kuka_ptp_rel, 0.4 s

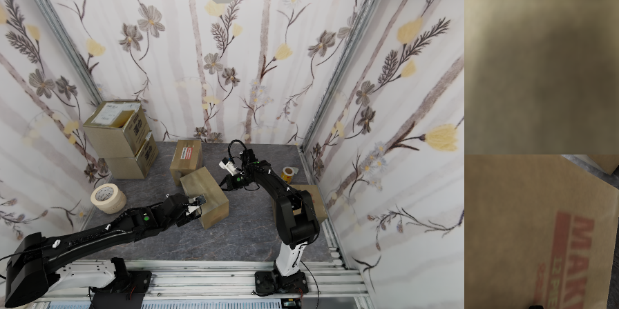R joints 18 103 79 -45 -53 -4, 329 -54 164, -5 82 -57, 50 -47 -72, 0. L joints -53 71 46 -22 -21 20, 251 67 151, 67 -30 -68, -72 -48 -49, 58. Camera -111 -86 883, 67 -2 -75, 0 -100 3

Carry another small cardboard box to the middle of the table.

R: PTP_REL {A1 4.15, A2 3.19, A3 2.93, A4 -1.75, A5 -1.89, A6 -0.63}
L: PTP_REL {A1 -5.71, A2 -3.83, A3 -1.12, A4 -8.06, A5 -9.25, A6 -10.52}
L: GRIP(58.2)
